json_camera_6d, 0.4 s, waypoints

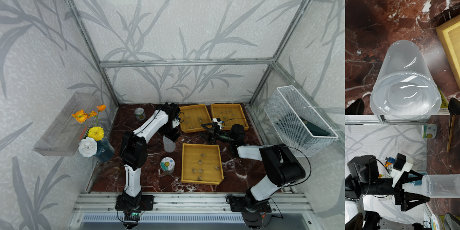R 173 91 822, -93 -25 26, 3 65 76, 93. L -24 139 870, 3 65 76, 82 41 -39, 93. Camera 888, -3 -64 -76
{"right": {"position": [0.173, 0.091, 0.822], "rotation": [0.356, -0.719, 0.597, 0.035, 0.649, 0.760], "gripper": 0.093}, "left": {"position": [-0.024, 0.139, 0.870], "rotation": [0.566, -0.638, 0.522, 0.824, 0.412, -0.389], "gripper": 0.093}}

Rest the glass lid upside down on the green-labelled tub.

{"right": {"position": [0.173, 0.091, 0.822], "rotation": [0.356, -0.719, 0.596, 0.034, 0.648, 0.761], "gripper": 0.093}, "left": {"position": [-0.024, 0.139, 0.870], "rotation": [0.565, -0.640, 0.521, 0.824, 0.412, -0.388], "gripper": 0.088}}
